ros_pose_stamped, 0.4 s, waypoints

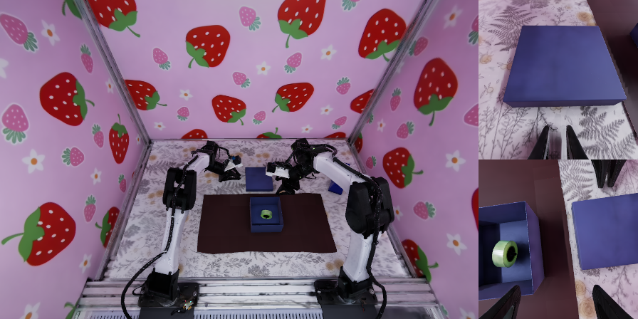R 374 -108 112, 3 54 -84, 99 -12 -4, 73. L 487 63 22, -4 -82 -58, -100 3 2, 16. Camera -117 60 882, 64 0 -77, -1 -100 0
right_pose: {position: {x: 0.3736, y: -0.1080, z: 0.1121}, orientation: {x: -0.722, y: -0.633, z: -0.194, w: 0.201}}
right_gripper: {position: 0.0726}
left_pose: {position: {x: 0.4871, y: 0.0629, z: 0.0223}, orientation: {x: 0.623, y: -0.633, z: 0.313, w: 0.337}}
left_gripper: {position: 0.0161}

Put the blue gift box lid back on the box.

right_pose: {position: {x: 0.4234, y: -0.1260, z: 0.1120}, orientation: {x: -0.675, y: -0.640, z: -0.253, w: 0.266}}
right_gripper: {position: 0.0876}
left_pose: {position: {x: 0.4873, y: 0.0631, z: 0.0221}, orientation: {x: 0.623, y: -0.633, z: 0.312, w: 0.336}}
